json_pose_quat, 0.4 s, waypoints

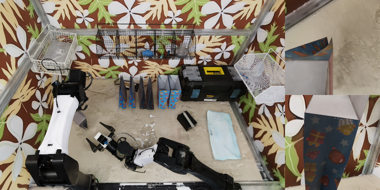R 247 297 142, 58 79 21, 76 -61 22, 95. L 327 389 257, 32 46 -83, 82 -57 0, 2. Camera -107 68 878, 62 -1 -78, -1 -100 0
{"right": {"position": [0.247, 0.297, 0.142], "rotation": [0.271, -0.524, -0.348, -0.729], "gripper": 0.095}, "left": {"position": [0.327, 0.389, 0.257], "rotation": [0.134, -0.847, -0.442, -0.262], "gripper": 0.002}}

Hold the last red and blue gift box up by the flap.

{"right": {"rotation": [0.271, -0.523, -0.347, -0.730]}, "left": {"position": [0.326, 0.393, 0.257], "rotation": [0.146, -0.845, -0.442, -0.265], "gripper": 0.000}}
